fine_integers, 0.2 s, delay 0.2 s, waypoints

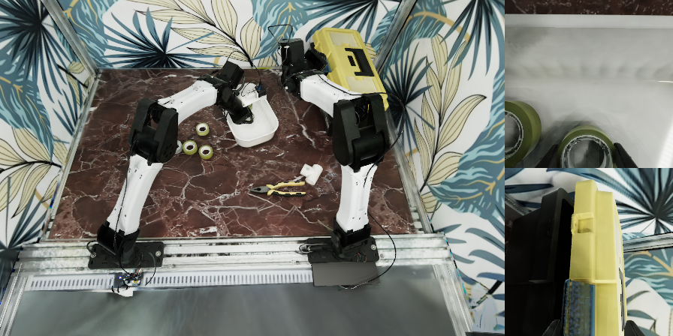R 549 -272 203, 73 -59 -35, 6 -45 89, 45. L 476 -46 27, 20 -48 -85, -93 -37 -1, 41. Camera -174 -34 842, 47 -2 -88, -3 -100 1
54858,-27168,20276,19291,5695,7990,4512,47629,-4573,2727,22949,-15573,6533,4053

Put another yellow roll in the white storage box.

54904,-27074,20304,19256,5629,7978,4436,47577,-4553,2589,22887,-15552,6466,2886
